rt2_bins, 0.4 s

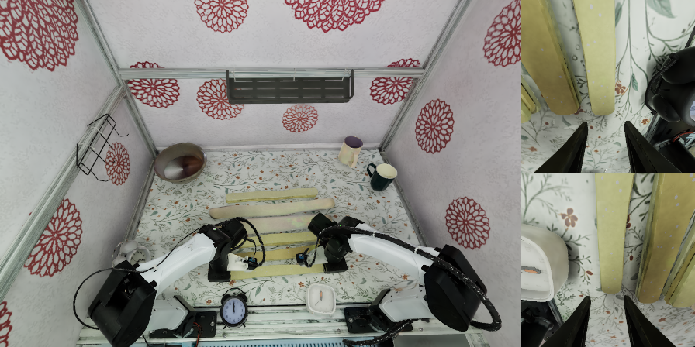R 162 -169 49, -2 -2 -100, 100 6 -2, 45. L 142 192 47, -4 4 -100, -100 -1 4, 46. Camera -119 70 892, 63 -2 -77, -3 -100 0

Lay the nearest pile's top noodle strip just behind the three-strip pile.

0 128 127 128 129 127 128 132 127 129 128 128 128 129 132
